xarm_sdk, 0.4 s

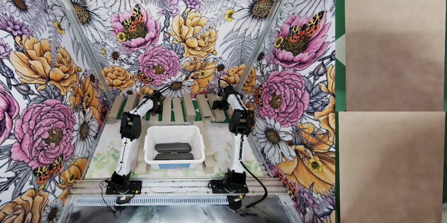R 560 -362 62, 39 13 -91, -1 -99 -14, 67. L 535 154 62, 40 6 -91, -3 -100 -8, 69. Camera -176 30 853, 67 2 -74, 0 -100 -3
right.set_servo_cartesian([559.9, -362.2, 62.2, -171.1, -22.5, -3.8])
right.set_gripper_position(598)
left.set_servo_cartesian([535.3, 154.3, 61.9, -175.3, -23.4, -3.3])
left.set_gripper_position(620)

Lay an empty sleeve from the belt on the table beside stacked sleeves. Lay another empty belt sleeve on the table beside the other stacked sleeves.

right.set_servo_cartesian([548.8, -366.3, 114.2, -170.8, -21.1, -5.9])
right.set_gripper_position(552)
left.set_servo_cartesian([515.4, 164.2, 109.2, -174.1, -19.8, -2.1])
left.set_gripper_position(568)
